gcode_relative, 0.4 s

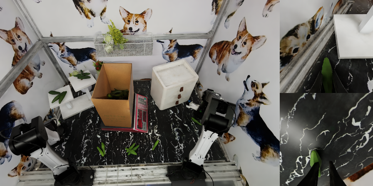R 334 -471 26, 1 2 -100, 61 -79 -1, 21. L 323 502 13, 71 40 -58, 49 -87 0, 19. Camera -122 -47 854, 65 -2 -76, -4 -100 -1

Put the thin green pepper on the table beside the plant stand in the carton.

T1 G91 G1 X-6.7 Y3.4 Z35.7 A0.7 B2.1 C-0.1 S37.5
T2 G91 G1 X-14.2 Y-40.7 Z46.1 A-3.0 B0.0 C-4.9 S14.8
